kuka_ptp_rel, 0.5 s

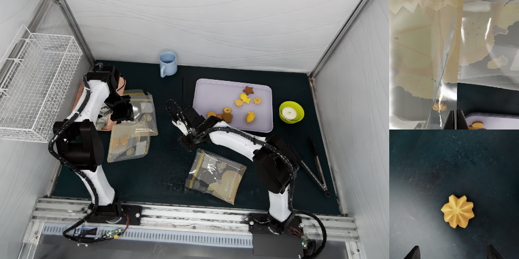R joints 49 114 84 -37 0 -1, 303 46 65, 25 30 -92, 77 -64 0, 58. L joints 3 108 92 -75 15 -90, 354 281 127, 1 -27 -96, 100 7 -1, 2. Camera -117 14 961, 47 1 -88, 6 -100 2

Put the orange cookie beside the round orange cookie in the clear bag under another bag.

R: PTP_REL {A1 -2.09, A2 6.92, A3 2.07, A4 4.32, A5 -4.75, A6 -10.75}
R: GRIP(59.0)
L: GRIP(0.0)
